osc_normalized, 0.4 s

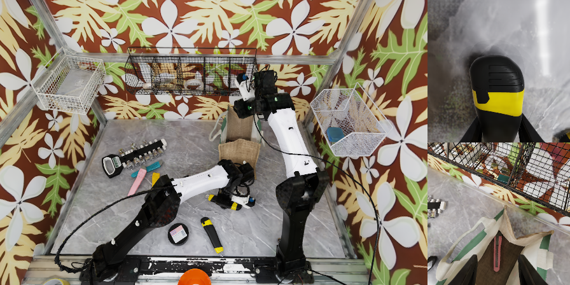R 509 -157 325, 67 34 -66, 47 -88 2, 43. L 253 -104 14, -2 4 -100, -95 30 3, 36. Camera -120 -56 886, 63 0 -78, 1 -100 0

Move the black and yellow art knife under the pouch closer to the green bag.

[0.000, 0.000, 0.000, 0.000, 0.000, 0.000, 0.07, 0.002, -0.001, -0.002, 0.000, 0.000, 0.000, 1.00]
